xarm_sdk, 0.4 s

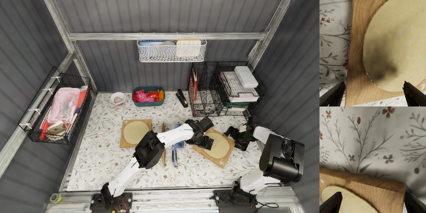R 300 -373 31, 32 21 -92, -62 -69 -37, 88. L 269 -188 39, 3 -39 -92, -48 -81 33, 88. Camera -117 65 882, 63 -1 -77, -2 -100 -1
right.set_servo_cartesian([300.1, -373.1, 31.3, -158.1, -5.4, -43.8])
right.set_gripper_position(850)
left.set_servo_cartesian([268.5, -188.2, 38.7, 160.1, -12.3, -26.2])
left.set_gripper_position(850)

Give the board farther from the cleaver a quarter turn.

right.set_servo_cartesian([312.8, -360.9, 30.2, -156.7, -5.1, -40.7])
right.set_gripper_position(846)
left.set_servo_cartesian([238.3, -201.4, 31.4, 157.4, -9.1, -24.0])
